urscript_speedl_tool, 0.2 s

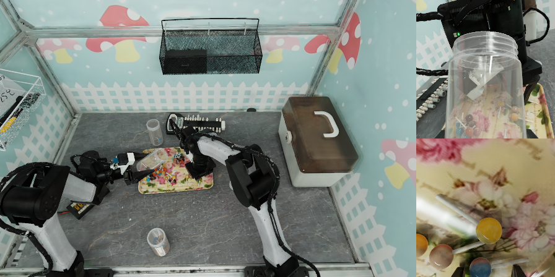R -24 844 485, -4 100 2, 85 2 52, 32. L -205 725 468, 94 5 34, 31 27 -91, 55. Camera 864, 1 78 63, 100 -1 0

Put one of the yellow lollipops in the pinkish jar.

speedl(in_tool([-0.004, -0.003, -0.004, 0.01, 0.02, 0.00]), a=5) # right
rq_move(167) # right
speedl(in_tool([0.000, 0.000, 0.000, 0.00, 0.00, 0.00]), a=5) # left
rq_move(215) # left
